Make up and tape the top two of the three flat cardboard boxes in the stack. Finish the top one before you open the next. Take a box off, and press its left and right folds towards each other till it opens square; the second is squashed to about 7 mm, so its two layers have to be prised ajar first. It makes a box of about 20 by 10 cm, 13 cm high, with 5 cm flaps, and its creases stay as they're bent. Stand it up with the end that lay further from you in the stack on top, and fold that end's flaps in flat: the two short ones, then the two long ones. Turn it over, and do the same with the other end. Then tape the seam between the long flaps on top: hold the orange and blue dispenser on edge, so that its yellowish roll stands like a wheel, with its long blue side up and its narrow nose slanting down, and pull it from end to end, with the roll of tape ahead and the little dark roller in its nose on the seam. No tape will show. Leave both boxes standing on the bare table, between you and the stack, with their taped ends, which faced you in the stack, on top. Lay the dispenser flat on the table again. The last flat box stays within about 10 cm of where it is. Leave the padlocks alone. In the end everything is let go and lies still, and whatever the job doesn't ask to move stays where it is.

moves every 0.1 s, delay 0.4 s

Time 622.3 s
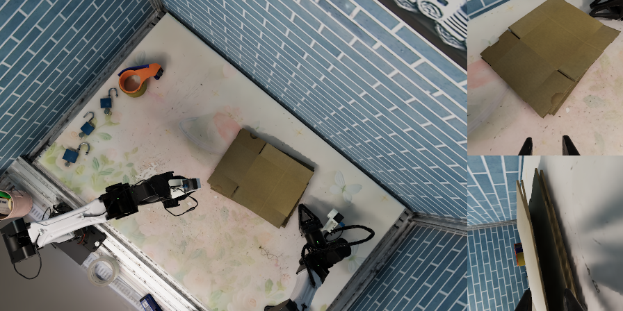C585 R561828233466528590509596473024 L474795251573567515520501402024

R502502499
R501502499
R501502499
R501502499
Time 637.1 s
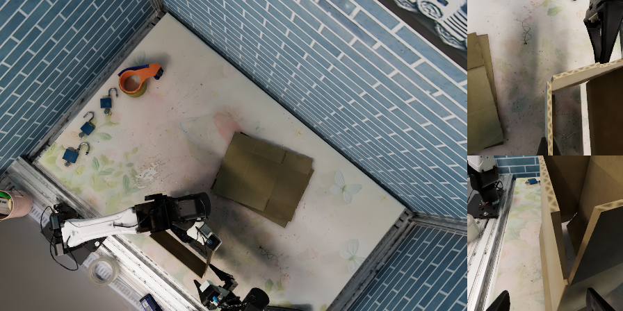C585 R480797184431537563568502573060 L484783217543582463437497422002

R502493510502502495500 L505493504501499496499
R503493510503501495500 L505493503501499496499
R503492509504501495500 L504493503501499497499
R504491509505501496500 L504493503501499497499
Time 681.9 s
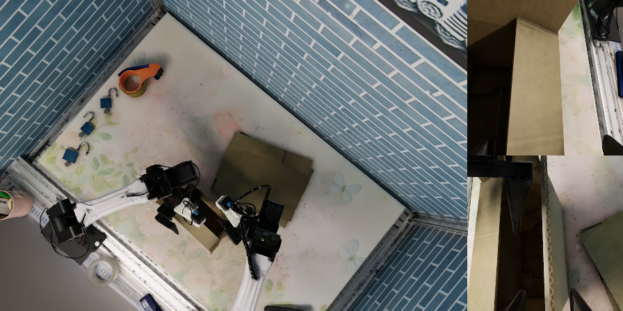C585 R496798227437574525565532569033 L468804222530568434438462432089

R498494501 L497496496
R498495501 L497496497
R499496500 L497497498
R499498500 L498498499
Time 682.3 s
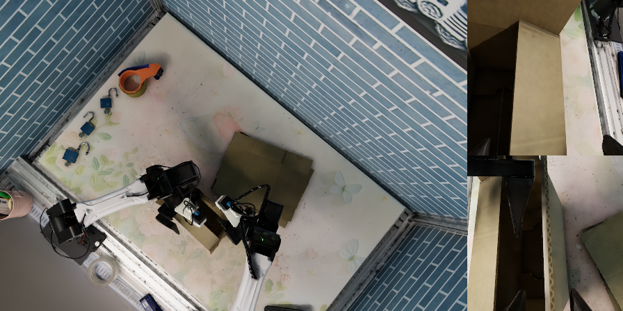C585 R496799227437574525565532569033 L469804222531568434437462432089

hold
hold
hold
hold
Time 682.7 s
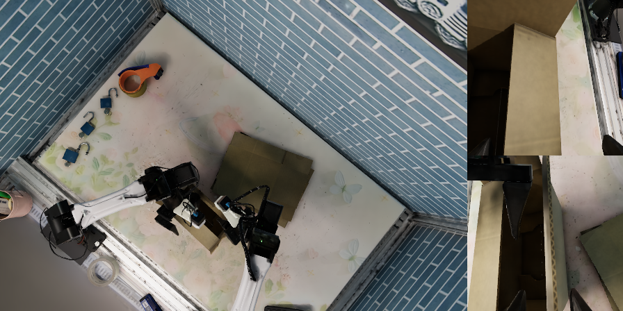C585 R495798227437574526565531569033 L468803221531568434437463432089

hold
R500500500500500501466 L501501501
R500500500500500501466
R500500500500500501487 L499500498
L497500495500500499500
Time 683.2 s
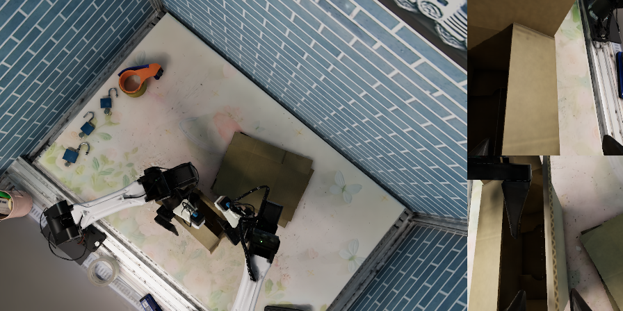C585 R495798227437573526565531569033 L468803221531568434437463432089

L494499493
L492497492500499500500
L494487494
L496479495
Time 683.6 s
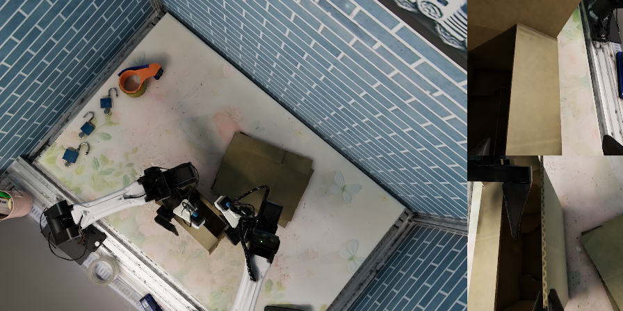C585 R495798227437573526565531569001 L468803221531568434437463432089

L496477496
L495476495
L494476494
L493476492
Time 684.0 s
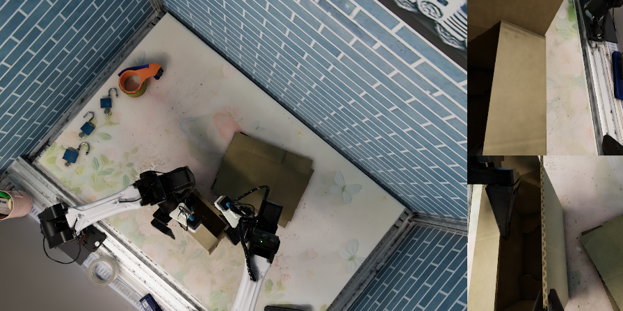C585 R495798227437573526565531569001 L466802218532568434437463432089

L489483490499500502500
L486489488499500503500
L487493487500500501500
L489496487500499500500
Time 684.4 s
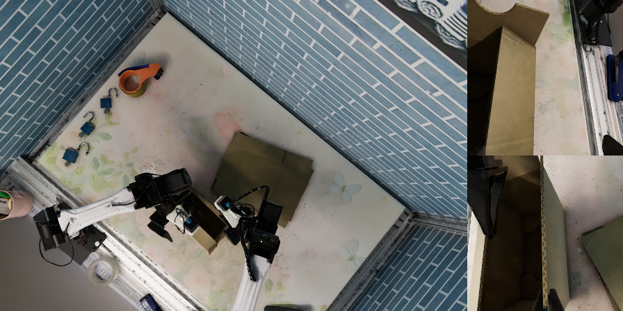C585 R495797227436573526565532569001 L464796217532568434437464431089

L491498489
L494500492
L496501494
L497502496
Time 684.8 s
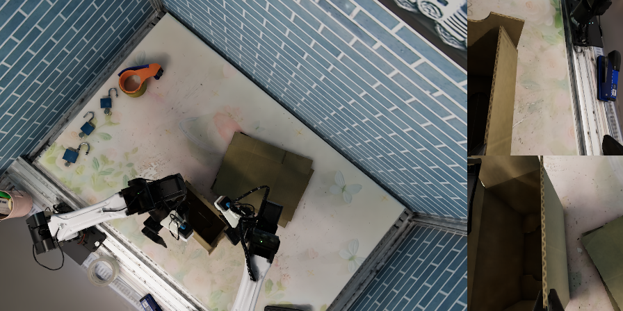C585 R495797227436573526565532569001 L461792213532568434437463432089

L498501497501500500500
L498501498
hold
hold
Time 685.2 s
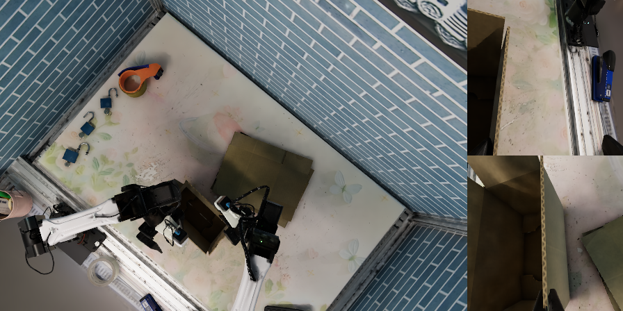C585 R495797227436573526565532569001 L458792209532568434437463431089

hold
L501502501
L501502501
hold
